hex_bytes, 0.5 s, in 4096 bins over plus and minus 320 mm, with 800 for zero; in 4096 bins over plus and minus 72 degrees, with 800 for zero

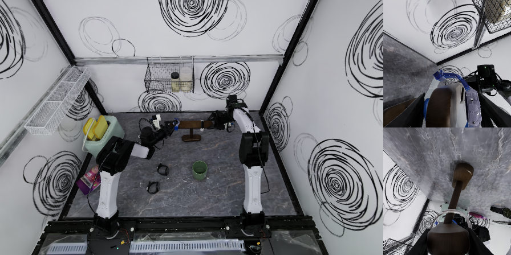R 98 734 648, -71 67 21, 2 31 -95, 47. L -100 731 645, 74 -8 67, 20 -92 -33, 64. Camera 882, 0 76 65, 100 0 0

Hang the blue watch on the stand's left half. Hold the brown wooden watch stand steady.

8008008008008008009287C78068497FF7F980B00F
